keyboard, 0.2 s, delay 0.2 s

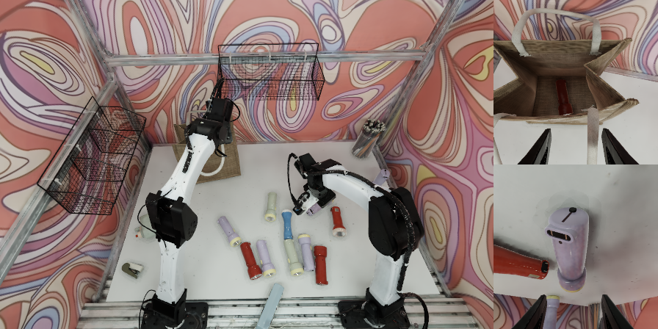R 271 802 475, 32 92 22, -55 -1 83, 55. L -129 612 629, -18 71 68, 97 2 24, 52. Camera 882, -2 78 63, 100 2 0

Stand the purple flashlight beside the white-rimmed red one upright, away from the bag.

R> a2 f13 s2 x1
